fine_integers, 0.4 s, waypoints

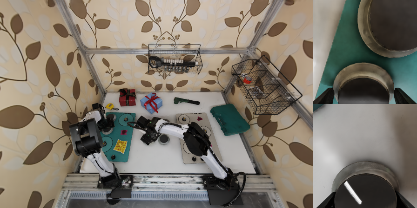R 273 123 25, 13 18 -97, 84 -54 1, 79. L 338 431 47, 17 7 -98, 35 -93 0, 82. Camera -117 54 888, 63 1 -78, 1 -100 -1
27306,12304,2518,-26591,-14476,-3135,7853,33819,43101,4681,-30420,-5578,-2839,8175

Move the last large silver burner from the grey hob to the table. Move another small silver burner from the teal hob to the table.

27332,12830,2309,-26388,-14507,-3395,7146,33848,43102,4704,-30418,-5573,-2851,8052
